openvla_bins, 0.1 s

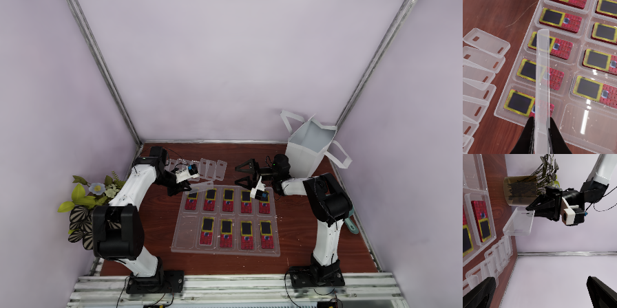R 29 96 856, -99 7 -8, 1 -66 -75, 94. L -183 142 846, 56 40 73, 27 74 -62, 12. Camera 903, 3 -65 -76

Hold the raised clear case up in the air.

120 134 130 128 125 126 254 128 128 128 128 129 128 19
